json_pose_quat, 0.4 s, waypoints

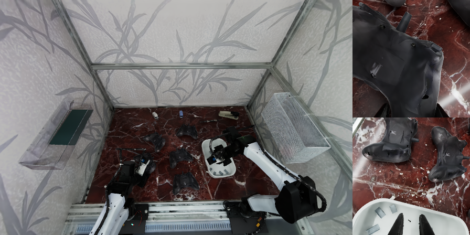R 219 -140 144, -2 55 -83, 88 40 24, 17. L 188 238 45, 51 -31 -80, -49 -87 2, 51. Camera -82 64 912, 62 -2 -79, -2 -100 0
{"right": {"position": [0.219, -0.140, 0.144], "rotation": [0.158, -0.492, -0.821, -0.243], "gripper": 0.017}, "left": {"position": [0.188, 0.238, 0.045], "rotation": [0.089, 0.920, -0.236, 0.301], "gripper": 0.051}}

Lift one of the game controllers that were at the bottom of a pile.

{"right": {"position": [0.250, -0.181, 0.107], "rotation": [0.076, -0.423, -0.896, -0.107], "gripper": 0.023}, "left": {"position": [0.193, 0.236, 0.022], "rotation": [0.098, 0.914, -0.233, 0.317], "gripper": 0.010}}
